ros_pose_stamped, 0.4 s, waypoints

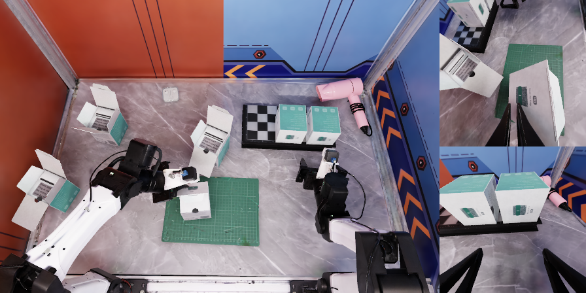R 374 -316 70, 90 -8 -42, -10 -99 -3, 94. L 279 98 146, 19 -63 -75, -98 -12 -15, 9. Camera 6 -14 950, 44 1 -90, 1 -100 -1
right_pose: {position: {x: 0.3743, y: -0.3162, z: 0.0697}, orientation: {x: 0.842, y: -0.051, z: 0.537, w: 0.016}}
right_gripper: {position: 0.0936}
left_pose: {position: {x: 0.2787, y: 0.0983, z: 0.1458}, orientation: {x: 0.686, y: -0.638, z: 0.303, w: 0.176}}
left_gripper: {position: 0.0093}

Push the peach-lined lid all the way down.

right_pose: {position: {x: 0.3744, y: -0.3163, z: 0.0699}, orientation: {x: 0.841, y: -0.051, z: 0.538, w: 0.016}}
left_pose: {position: {x: 0.2392, y: 0.0865, z: 0.1300}, orientation: {x: 0.735, y: -0.637, z: 0.190, w: 0.129}}
left_gripper: {position: 0.0088}
